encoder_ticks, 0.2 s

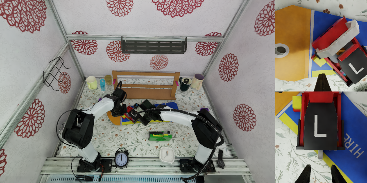R joints 48 105 69 -29 -2 0, 280 18 70, 29 34 -90, 76 -65 0, 36. L joints -22 97 64 -44 4 -33, 316 162 79, 20 -17 -96, 15 -97 20, 0. Camera -140 60 876, 64 -1 -77, 0 -100 1
2597,3244,2833,1714,2031,2045,36,1803,3147,2776,1552,2099,1669,0

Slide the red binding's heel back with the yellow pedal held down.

2598,3246,2830,1716,2031,2045,35,1803,3147,2776,1552,2099,1669,0
